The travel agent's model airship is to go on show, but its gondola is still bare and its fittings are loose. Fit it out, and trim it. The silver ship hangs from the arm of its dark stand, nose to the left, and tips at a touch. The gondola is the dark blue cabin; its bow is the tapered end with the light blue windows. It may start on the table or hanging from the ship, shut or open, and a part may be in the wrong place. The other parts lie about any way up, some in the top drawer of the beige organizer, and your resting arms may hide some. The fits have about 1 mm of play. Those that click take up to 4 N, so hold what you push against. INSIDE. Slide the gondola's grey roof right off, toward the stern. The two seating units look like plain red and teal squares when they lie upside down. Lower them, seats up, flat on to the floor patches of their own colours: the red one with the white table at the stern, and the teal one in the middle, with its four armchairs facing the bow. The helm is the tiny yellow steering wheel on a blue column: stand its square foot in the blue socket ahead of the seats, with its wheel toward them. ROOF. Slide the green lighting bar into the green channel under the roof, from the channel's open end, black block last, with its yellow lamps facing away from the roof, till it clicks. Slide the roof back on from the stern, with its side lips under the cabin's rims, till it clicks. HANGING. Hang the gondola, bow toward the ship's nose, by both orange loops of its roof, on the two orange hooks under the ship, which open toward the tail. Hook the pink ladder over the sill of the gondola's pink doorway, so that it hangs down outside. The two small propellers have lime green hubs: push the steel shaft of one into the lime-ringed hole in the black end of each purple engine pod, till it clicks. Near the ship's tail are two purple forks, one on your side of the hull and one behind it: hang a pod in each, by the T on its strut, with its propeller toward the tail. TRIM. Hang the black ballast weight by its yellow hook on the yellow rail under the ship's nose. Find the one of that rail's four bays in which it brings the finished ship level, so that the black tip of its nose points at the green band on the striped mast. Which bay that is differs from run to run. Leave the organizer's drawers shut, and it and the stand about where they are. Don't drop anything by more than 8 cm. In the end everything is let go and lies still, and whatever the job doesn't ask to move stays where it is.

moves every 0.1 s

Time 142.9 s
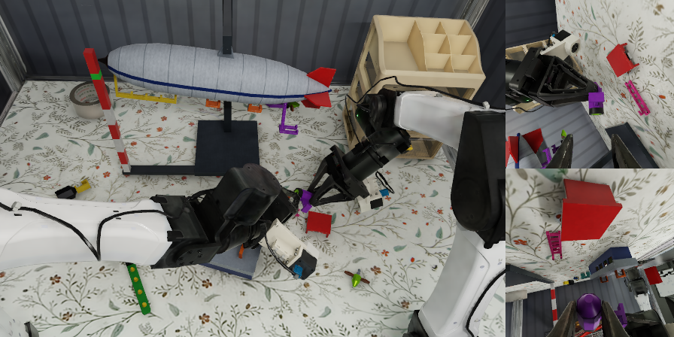C551 R538658355432571479509480402021 L525644343562554557447582480035

R536486480516477487490 L496504497
R537484479517476487490 L497509498498498503500
R537484478517475487490 L504513495491498503492
R538485477516475486490 L510517492484497503492
R538486476516475486490 L517519491478496503495
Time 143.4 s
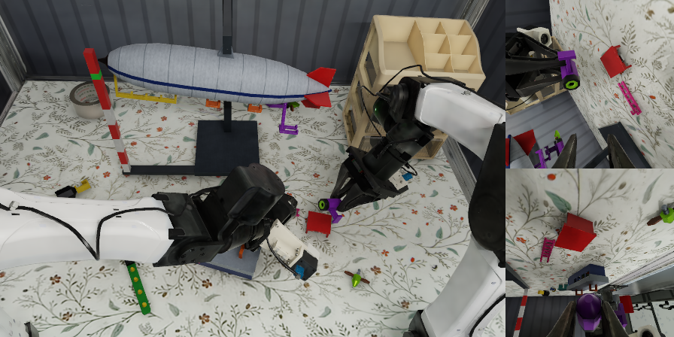C551 R549653350448582478533496406021 L525646342559560555446579472027

R539488476515475486490 L521520490475496503500
R539489475515475486490 L520525486472496504500
R539491474514474485490 L518528484471497504500
R539491474514474485490 L517529482470497505500
R539490476514474485490 L516529481470497505500
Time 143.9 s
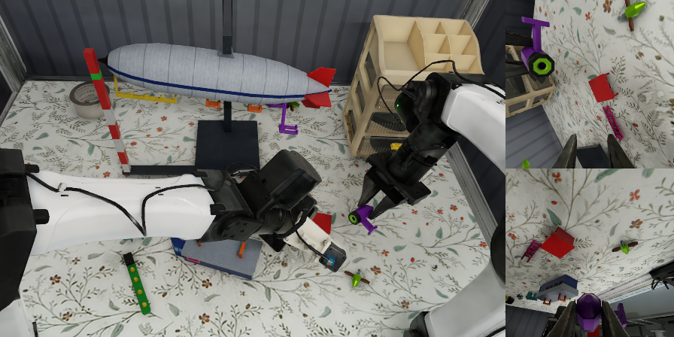C551 R561648344465592484557507418021 L533651340555574538447566447027

R539491477514474485490 L516527482470497505500
R539491477514474485490 L516527481470497505500
R539491477513474484490 L516527481469497505500
R539491478513475484490 L515527481469496505500
R538491479513474484490 L513527482469496505500
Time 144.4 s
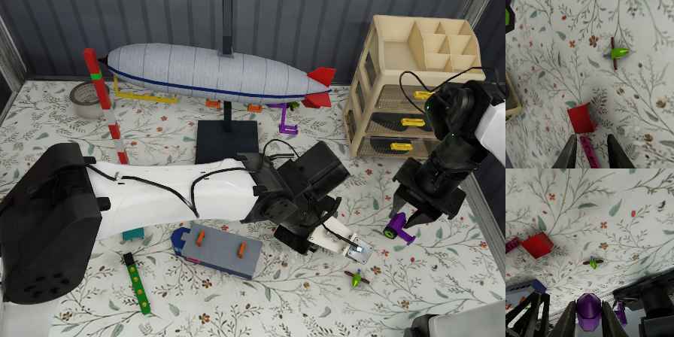C551 R572644337481598494577511438021 L541657334552584514448544427027

R538491479513474484490 L512527482469496505500
R536491481513475485490 L512525482470496505500
R532492484511477486490 L510523483473497505500
R527494487509480487490 L507520484476498504500
R519497492506485490490 L503515486482499503500
